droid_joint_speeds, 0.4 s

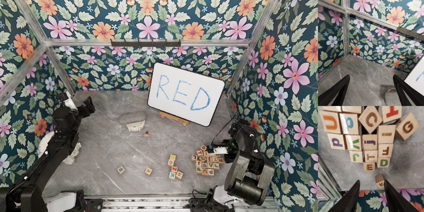R joints -25 84 55 -60 1 -111, 214 -410 73, -1 -2 -100, 100 -7 -1, 52. L joints 1 68 44 17 -6 -19, 410 323 282, 98 11 -15, 15 -95 29, 93. Camera -117 -56 895, 63 -1 -78, -1 -100 0

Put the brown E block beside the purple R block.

[0.00, 0.01, -0.01, 0.02, 0.00, 0.00, 0.43, 0.00, 0.00, 0.00, 0.00, 0.00, 0.00, 0.00]
